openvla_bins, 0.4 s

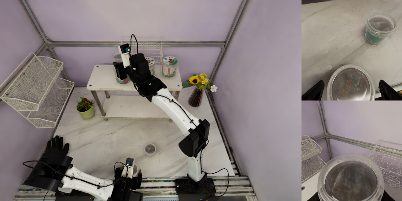R -143 -184 696, -58 -57 58, 82 -44 38, 57. L -99 363 762, 17 -17 97, 97 19 -13, 85. Camera 885, 1 -64 -77

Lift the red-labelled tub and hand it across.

128 129 128 127 128 128 216 128 127 129 128 127 128 210
